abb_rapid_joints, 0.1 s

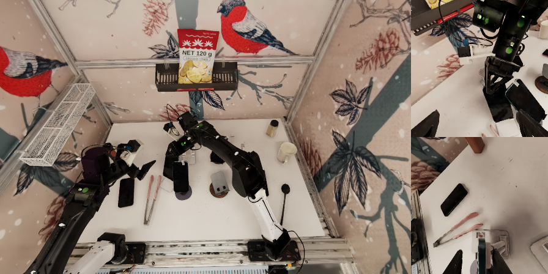R joints 39 133 126 -51 -34 -2, 378 119 175, -1 72 -70, 76 -45 -47, 35. L joints -7 50 47 -20 26 27, 295 193 291, 76 -54 -37, -64 -73 -26, 92. Camera -120 -48 902, 63 0 -78, -2 -100 -2
T_ROB_R: MoveAbsJ [38.5,132.8,126.0,-51.0,-34.3,-1.9], vmax, fine, tool0;
T_ROB_R: g_MoveTo 35.2;
T_ROB_L: MoveAbsJ [-7.0,50.1,46.7,-19.6,26.5,26.6], vmax, fine, tool0;
T_ROB_L: g_MoveTo 91.6;

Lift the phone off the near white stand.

T_ROB_R: MoveAbsJ [38.6,133.9,126.6,-53.9,-34.1,-2.7], vmax, fine, tool0;
T_ROB_L: g_MoveTo 92.0;
